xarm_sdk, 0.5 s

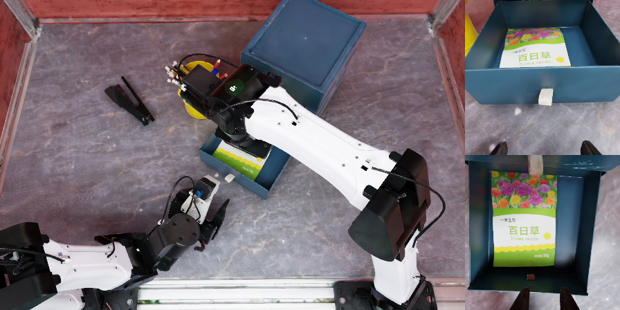R 296 -37 158, 25 -18 -95, -48 -87 4, 22. L 209 46 54, 74 -49 -46, -56 -83 -2, 55. Camera -18 0 822, 39 1 -92, -1 -100 -1
right.set_servo_cartesian([296.4, -37.4, 157.9, 177.4, -17.7, -28.1])
right.set_gripper_position(216)
left.set_servo_cartesian([209.3, 46.4, 53.8, -177.7, -62.7, -36.2])
left.set_gripper_position(533)

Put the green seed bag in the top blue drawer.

right.set_servo_cartesian([303.1, -29.2, 139.1, 180.0, -18.6, -33.4])
right.set_gripper_position(217)
left.set_servo_cartesian([208.9, 46.0, 53.6, -177.9, -62.7, -36.2])
left.set_gripper_position(542)
